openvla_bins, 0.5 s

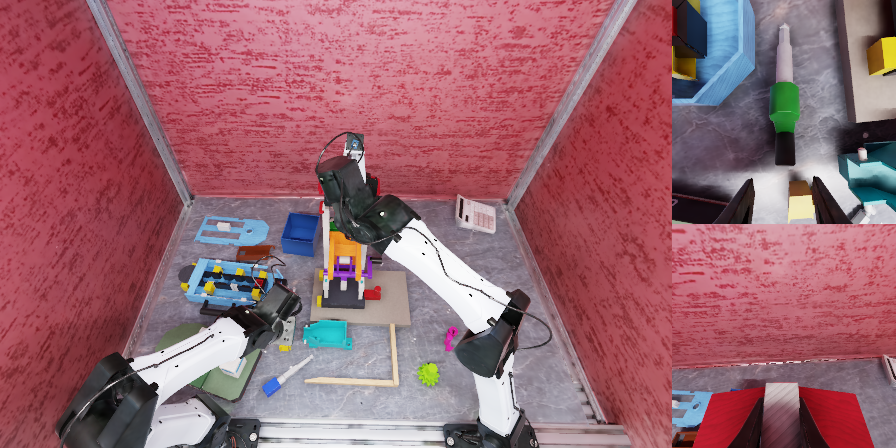R 31 -106 744, 3 -52 86, 100 6 0, 22. L -143 262 869, 5 25 97, 99 10 -7, 43. Camera 898, 1 -65 -76

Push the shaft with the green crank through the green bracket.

128 128 127 129 129 127 0 128 128 128 128 128 128 110
